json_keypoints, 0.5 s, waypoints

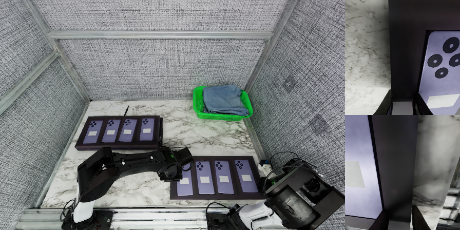R 140 -488 25, 3 13 -99, 2 -99 -13, 30. L 180 -54 25, -1 -10 -100, 6 -99 10, 29. Camera -47 -58 800, 64 2 -77, 3 -100 0
{"right": {"points": [136.5, -504.0, 144.4, 139.7, -463.1, 28.8, 140.6, -513.1, 22.1]}, "left": {"points": [181.3, -42.3, 144.8, 181.2, -78.1, 27.7, 178.5, -29.7, 23.0]}}

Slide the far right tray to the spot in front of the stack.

{"right": {"points": [139.5, -490.4, 154.7, 144.3, -455.3, 38.4, 145.4, -494.1, 33.3]}, "left": {"points": [182.2, -11.3, 152.3, 187.0, -38.0, 33.9, 184.0, -0.5, 31.3]}}
